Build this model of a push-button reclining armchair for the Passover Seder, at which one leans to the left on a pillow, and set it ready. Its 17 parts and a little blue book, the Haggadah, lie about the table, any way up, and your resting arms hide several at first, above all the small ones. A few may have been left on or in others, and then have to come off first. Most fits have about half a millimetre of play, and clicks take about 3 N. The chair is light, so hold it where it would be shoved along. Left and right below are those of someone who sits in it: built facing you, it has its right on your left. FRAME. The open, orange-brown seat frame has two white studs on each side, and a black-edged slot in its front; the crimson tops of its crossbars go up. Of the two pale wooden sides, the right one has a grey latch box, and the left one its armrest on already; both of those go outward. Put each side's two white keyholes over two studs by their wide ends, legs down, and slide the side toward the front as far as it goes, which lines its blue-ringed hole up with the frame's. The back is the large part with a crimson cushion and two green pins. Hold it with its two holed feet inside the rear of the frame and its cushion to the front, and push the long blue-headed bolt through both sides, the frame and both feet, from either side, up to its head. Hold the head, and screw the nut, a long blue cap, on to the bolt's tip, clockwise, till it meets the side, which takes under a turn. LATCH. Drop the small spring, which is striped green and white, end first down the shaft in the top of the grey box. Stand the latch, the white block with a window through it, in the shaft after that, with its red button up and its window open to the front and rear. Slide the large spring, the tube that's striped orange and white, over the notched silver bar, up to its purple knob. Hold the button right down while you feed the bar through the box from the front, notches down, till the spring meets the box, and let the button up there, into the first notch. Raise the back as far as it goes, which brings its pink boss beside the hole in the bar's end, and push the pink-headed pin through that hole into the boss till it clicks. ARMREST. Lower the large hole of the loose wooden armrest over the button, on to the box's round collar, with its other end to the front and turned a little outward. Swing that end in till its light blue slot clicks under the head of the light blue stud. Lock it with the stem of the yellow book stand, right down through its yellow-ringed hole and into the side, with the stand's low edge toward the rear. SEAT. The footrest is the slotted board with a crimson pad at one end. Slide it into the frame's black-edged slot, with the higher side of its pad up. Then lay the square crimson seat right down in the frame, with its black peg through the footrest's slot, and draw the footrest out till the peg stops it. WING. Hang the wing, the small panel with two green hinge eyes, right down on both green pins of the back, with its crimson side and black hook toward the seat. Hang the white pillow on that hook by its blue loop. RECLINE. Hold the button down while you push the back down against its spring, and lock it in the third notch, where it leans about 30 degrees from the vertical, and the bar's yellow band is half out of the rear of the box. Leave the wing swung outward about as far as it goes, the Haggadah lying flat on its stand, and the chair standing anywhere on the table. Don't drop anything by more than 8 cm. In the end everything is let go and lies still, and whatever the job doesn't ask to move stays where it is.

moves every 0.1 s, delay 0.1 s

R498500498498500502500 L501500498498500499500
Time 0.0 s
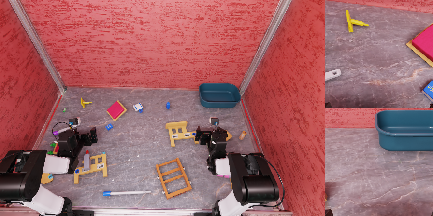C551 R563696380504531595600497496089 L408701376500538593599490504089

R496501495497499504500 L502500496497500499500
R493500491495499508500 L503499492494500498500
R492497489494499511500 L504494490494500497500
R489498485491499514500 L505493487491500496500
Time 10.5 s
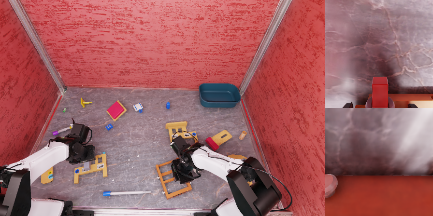C551 R520716319477597491535500406008 L416712342497596527597497524049

L500501499500500500465
L500501499500500500465
L500500500500500500481
L500500500500500500490
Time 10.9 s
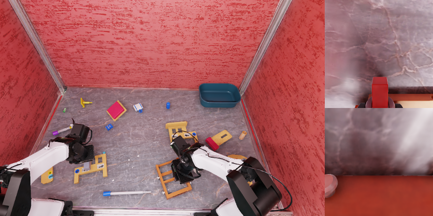C551 R520716319477597491535500406008 L416712342497596527597497524024

L500500500500500500490
L500500500500500500490
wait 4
R500492500
R500484500
R498476503502498500493
R493468509505496500493
R485468521512492502493
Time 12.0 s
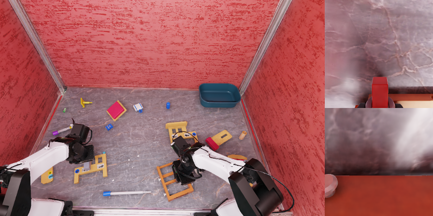C551 R522715317479597488536496407008 L416712342497596527597497524024

R481471528517488502493
R479475532520485502493
R477476536523483501493
R474474540525482501493 L500492500
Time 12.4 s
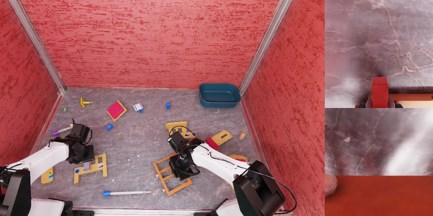C551 R519709322480598495545505411008 L416712342497596527597497524024

R472473543526482501493 L500485499
R470472545527482501493 L497475504
R469472547527483501493 L495467510
R468471546528483501493 L489464524501501500490
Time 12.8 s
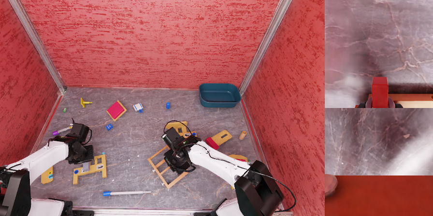C551 R514704331482598512563521425008 L415710342497597524597498524024

R466469547529483501493 L485469530
R465466548530484500493 L481478531498503500490
R464464549530484500493 L480484529497504500490
R463462550531485500493 L479485528497505500490
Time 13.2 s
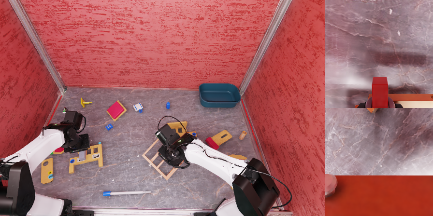C551 R508699339482594528576531443008 L410703352496597524597498525024

R463460550531485500493 L477484529498505500490
R462458549532486500493 L476484529499505500490
R460456549532486500493 L474486528499505500490
R460455548533487500493 L473488526499505499490
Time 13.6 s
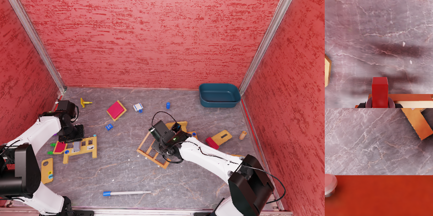C551 R502694349482588544586536464008 L402700361496598522597499523024

R459454548534488500493 L472489525498505499490
R459455546534489500493 L473488525499504499490
R459455545535490500493 L475487526500504500490
R459457542535492500493 L491480525501503500490
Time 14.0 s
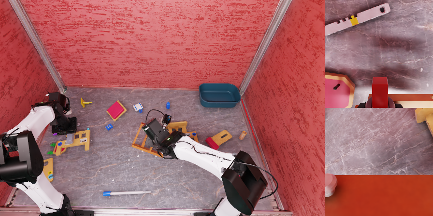C551 R495690358480578560593534486008 L392698370497598520598499521024

R459458540536493500493 L506473525503502501490
R460462536536494500493 L520468522504500501490
R462465532537495500493 L527466520504499501490
R465471527536497500493 L529468517504497501490
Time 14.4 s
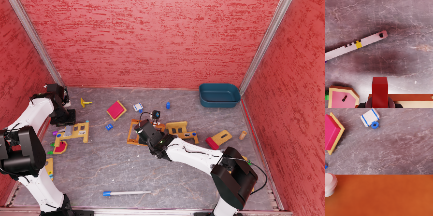C551 R487687366479563575596527505008 L393692378497597523598499518024

R468475523536499499493 L526469514504495501490
R470476519536501500493 L525470512504493501490
R472474515536503501493 L526469511504493501490
R475474512536505502493 L527467511505493501490
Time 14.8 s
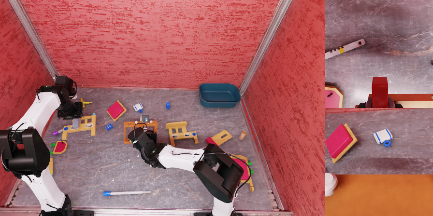C551 R480690370480545587598511517008 L403683382496596528598498519024

R477473510535507502493 L527467509505493500490
R481474507533509503493 L527468507506493500490
R484474505530510504493 L527468506506493500490
R488474503526511506493 L527468504506493500490
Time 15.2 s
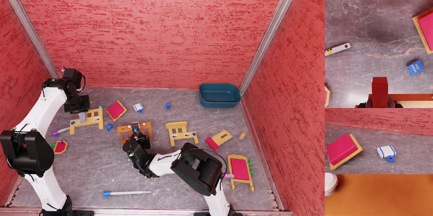C551 R474694371485524596598493517008 L412674385496594533597497522024

R490473502523511508493 L528466504507493500490
R491471502520510510493 L527466503507492499490
R491469503517508512493 L527468501507492499490
R493468503513506514493 L527468499507492498490
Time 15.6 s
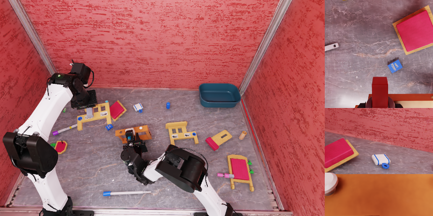C551 R473697370491511599598483511008 L421666385496593537597494525024

R494470502510504514493 L527468497507493498490
R494472502508503514493 L527467496507493498490
R492476501507502513493 L527467496507493498490
R492478501506501513493 L527468494507493497490
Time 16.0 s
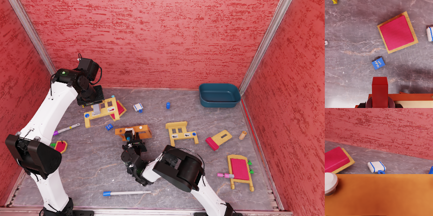C551 R473694371495504600598482506008 L432656384498590543595489528024

R491479501505501513493 L526469492507493497490
R493483501504501511493 L525469489507493496490
R496488500503500508493 L525469488508493496490
R499493500502500506493 L525469487508493495490
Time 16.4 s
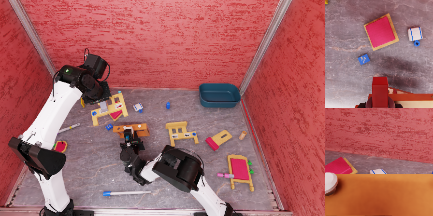C551 R471690371496500600599489504008 L441648381500587548594483530024

R500498500501500503493 L525470486508493495490
L525479489507497497490
L525491493506502500490
L521506497503506502490
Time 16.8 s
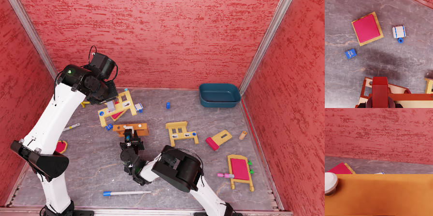C551 R471689371496498600600492504008 L450642376503585552593478530024

L518512501503508503490
L516509502505510503490
L517503503508512503490
L518501501509514502490
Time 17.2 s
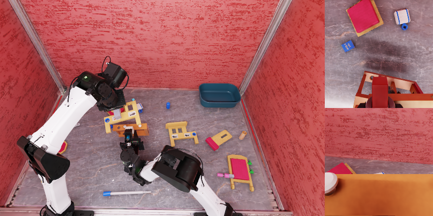C551 R471689371496498600600493504008 L455653375502589546596486525024

L517499501510513501490
L513493502510510500490
L512491504509509499490
L511489504509508499490
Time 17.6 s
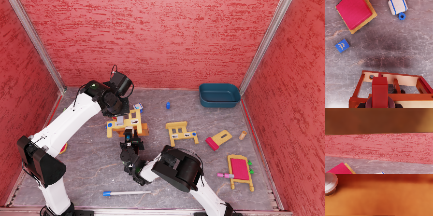C551 R471689371496498600600493504008 L458661373503589545599491513024

L510491502508507499490
L510490500508506498490
L509486501508505497490
L507484503508503497490
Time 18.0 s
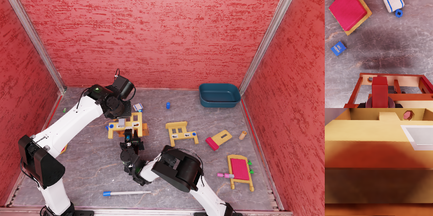C551 R471689371496498600600493504008 L460665373504589545600493506024

L506484504508502496490
L505487504507501496490
L504489504507501497490
L504485504507501497490
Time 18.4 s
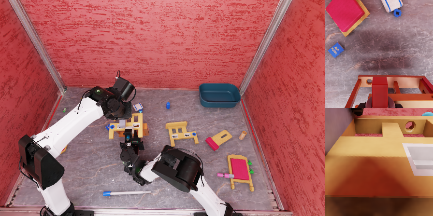C551 R471689371496498600600492504008 L461667374505589546600493504024

L504483503507501497490
L504480503507501496490
L504481502507500497490
L503481502507500497490
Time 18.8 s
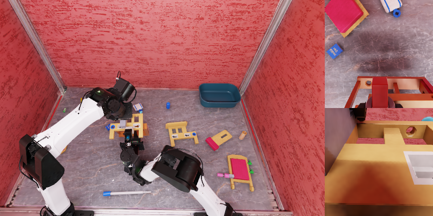C551 R471689371496498600600492504008 L461668374505588546600492504024

L503481501506500497490
L502483501506500497490
L502487501504500498490
L502493501
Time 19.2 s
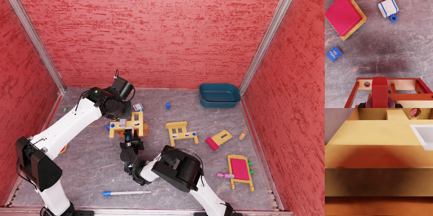C551 R471689371496498600600492504008 L461665375507587549599490503024

L501499501
hold
L500500502
hold
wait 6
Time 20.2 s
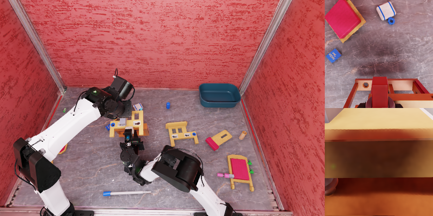C551 R471689371496498600600492504008 L462663375508586551599489503024

hold
L500502501
L500502501
L501505501
L502508501500501501490
L503510501
L503514500
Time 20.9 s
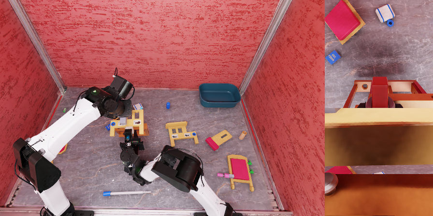C551 R471689371496498600600492504008 L462662375508585552599489503024

L503517499
L502518498
L502514498
L501511498
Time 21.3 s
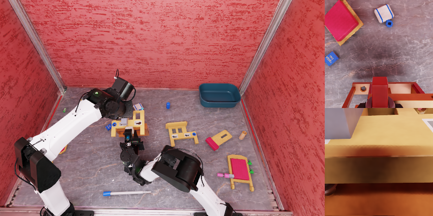C551 R471689371496498600600492504008 L463664376508584553599489502024

L501509498
L500509498
L500509497
L500509497
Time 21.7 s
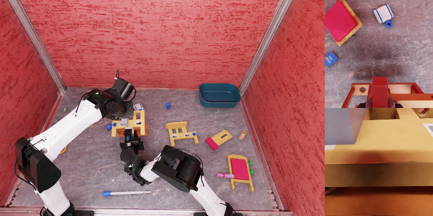C551 R471689371496498600600492504008 L463665376509584553599488502024

L500509497
L500506498
L500504499
hold
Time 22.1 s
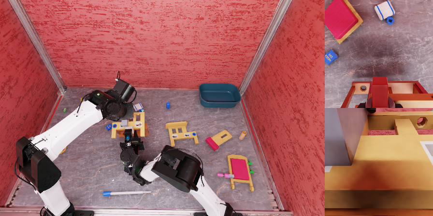C551 R471689371496498600600492504008 L463666375508585552599489502024

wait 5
L499502500501499500490
hold
hold
L500497499
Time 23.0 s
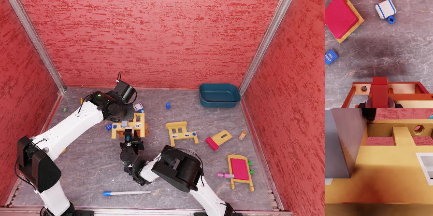C551 R471689371496499600600492503008 L463668375507585552599490502024

L500496499
L500496499
L500496499
L500496499
L500496499
L500496499
L500497499
L500497499
L500497499
L500497499
L500498499
hold
L500500500
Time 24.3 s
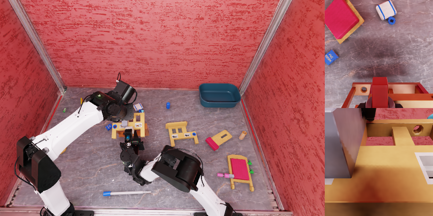C551 R471689371496498600600492503008 L463668375507585552599490503024

L499502500
L499503500
L499503500
L500502501
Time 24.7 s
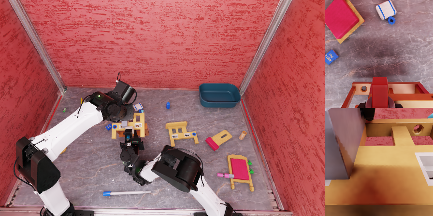C551 R471689371496498600600493503008 L463668375507585553599490503024

L500502501
L500502501
L500502501
L500502501
L500502501
L500502501
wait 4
L501502501
L501502501
L502503501
L502503501
L502503501
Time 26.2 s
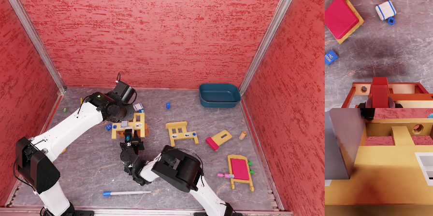C551 R471689371497498600600492503008 L463668375507585553599490503024

L501503501
L501503501
L501503501
L501503501
L501503501
L501503501
L501502501
L500502501
L501502501
L501502501
L501502500
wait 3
L500502501
L500502501499501501490
L500502501
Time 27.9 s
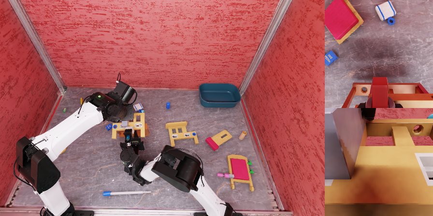C551 R471690371497499600600492503008 L463668375507584553599490503024

L501502500
L500500499499499500490
L499497498
L498498498
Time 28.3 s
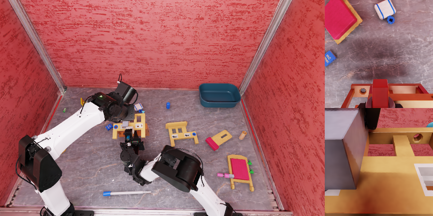C551 R471689371497498600600492503008 L463670376507585552599490502024

L497499499500499498490
L498500499500500499490
hold
L499500499
L499501499
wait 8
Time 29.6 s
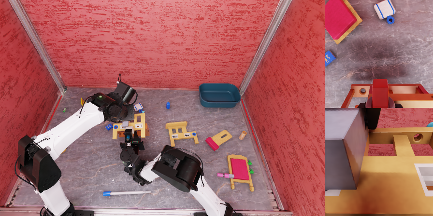C551 R471690371497499600600492503008 L463670376508585552599489502024

hold
R500498500 L499500499
R499497500501500502493 L499501499499500501490
R499496500 L499502499
R499495500 L498502499
R499494500 L498503499
R499493500501500503493 L498504499498500502490
R499493500501500503493 L498504499
R498492500501500503493 L498505499
R498491500502499503493 L498506499498500502490
R498490500502499504493 L498506499497500502490
R497491499502499504493 L501506499498500502490
R496492499501499503493 L504505499
R496492499501498503493 L505504499498500501490
R495493499501498503493 L506504500
R495493498501498502493 L508503501498500500490
R494494498501497502493 L511503501
R494495498501497502493 L513502501499501499490
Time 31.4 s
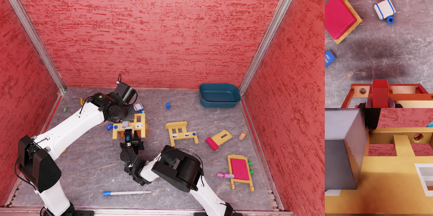C551 R471690371497499600600492503008 L463670376508585552599489502024

R493495497501497502493 L514502501
R493496497501497501493 L515501502
R492496497501496501493 L517501502499501498490
R492496497501496501493 L515501502
